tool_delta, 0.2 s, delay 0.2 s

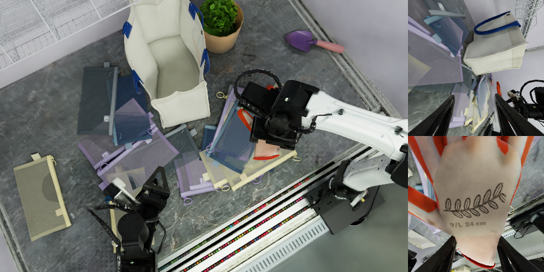R 169 874 217, -2 100 -10, 98 0 -21, 65. L -126 896 124, 16 35 92, 38 -89 27, 68. Camera 1010, 0 97 26, 100 0 0

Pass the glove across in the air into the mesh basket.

R460412478501510531494 L435575493461471462498
